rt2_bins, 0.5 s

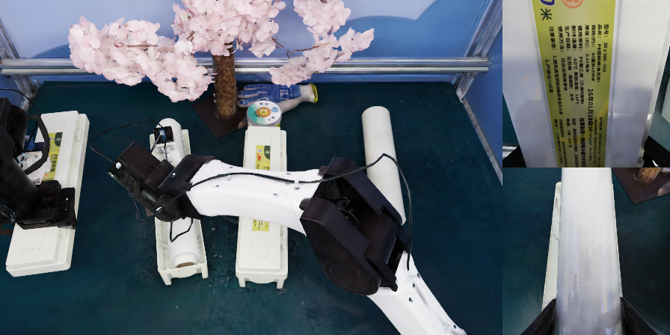R 349 139 88, 67 13 -73, 19 -98 0, 54. L 236 340 138, 11 2 -99, 12 -99 0, 86. Camera -127 -5 739, 63 -1 -78, -1 -100 0

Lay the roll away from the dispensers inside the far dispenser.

0 128 128 116 126 138 128 220 128 128 128 128 128 128 137
